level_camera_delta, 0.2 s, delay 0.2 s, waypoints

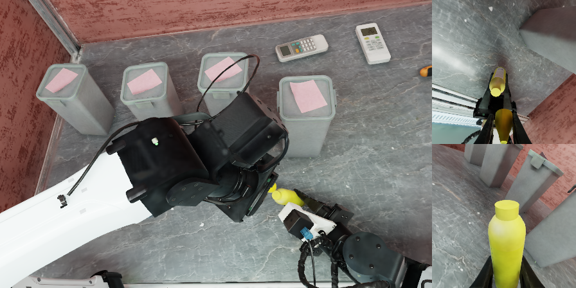R 52 613 195, -57 25 79, 64 -46 61, 28. L -2 497 187, 38 90 22, 59 -42 69, 19. Camera 697, -14 87 47, 99 16 0

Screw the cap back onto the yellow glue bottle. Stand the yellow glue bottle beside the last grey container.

R495472507506504510486 L500499500501501500487
